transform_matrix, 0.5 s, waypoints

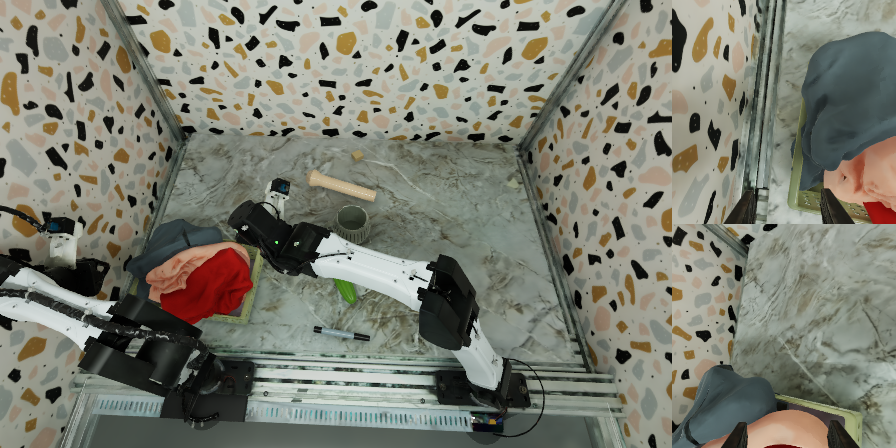R 300 215 211, 66 48 -57, 7 -80 -59, 44. L 172 521 216, 64 6 -77, 11 -99 1, 35. Camera -98 17 879, 51 2 -86, 4 -100 0
right matrix: 0.745 0.071 0.663 0.300 -0.353 -0.802 0.482 0.215 0.566 -0.594 -0.572 0.211; gripper: 0.044
left matrix: 0.763 0.109 0.637 0.172 0.090 -0.994 0.062 0.521 0.640 0.009 -0.768 0.216; gripper: 0.035

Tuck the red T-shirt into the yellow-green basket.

right matrix: 0.752 0.064 0.656 0.300 -0.352 -0.803 0.481 0.218 0.557 -0.593 -0.581 0.204
left matrix: 0.763 0.116 0.635 0.171 0.113 -0.993 0.046 0.517 0.636 0.037 -0.771 0.214; gripper: 0.034
